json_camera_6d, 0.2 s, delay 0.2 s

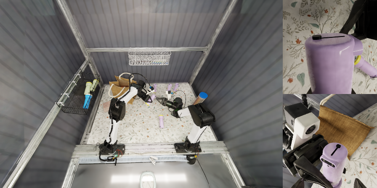R 154 48 875, -86 -38 33, 28 19 94, 57. L 86 65 900, 70 52 50, 37 34 -87, 34. Camera 875, -1 -63 -77
{"right": {"position": [0.154, 0.048, 0.875], "rotation": [0.422, -0.905, 0.055, 0.279, 0.188, 0.942], "gripper": 0.057}, "left": {"position": [0.086, 0.065, 0.900], "rotation": [0.616, -0.786, -0.048, 0.367, 0.341, -0.865], "gripper": 0.034}}

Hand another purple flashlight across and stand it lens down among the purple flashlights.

{"right": {"position": [0.157, 0.053, 0.879], "rotation": [0.433, -0.900, 0.054, 0.296, 0.198, 0.935], "gripper": 0.057}, "left": {"position": [0.090, 0.061, 0.898], "rotation": [0.607, -0.792, -0.071, 0.348, 0.345, -0.872], "gripper": 0.019}}
